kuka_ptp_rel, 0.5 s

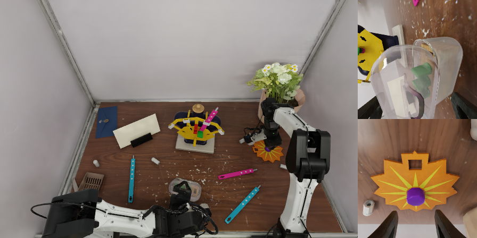R joints -3 122 98 -60 17 -98, 418 -373 54, 1 -25 -97, 100 5 0, 52. L joints -83 82 33 -9 -55 39, 169 43 84, 84 -20 -51, -48 15 -86, 92. Camera -126 46 885, 65 1 -76, 0 -100 -2

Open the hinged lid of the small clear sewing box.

R: GRIP(52.0)
L: PTP_REL {A1 0.23, A2 -0.41, A3 0.26, A4 -2.72, A5 2.10, A6 -0.43}
L: GRIP(91.6)
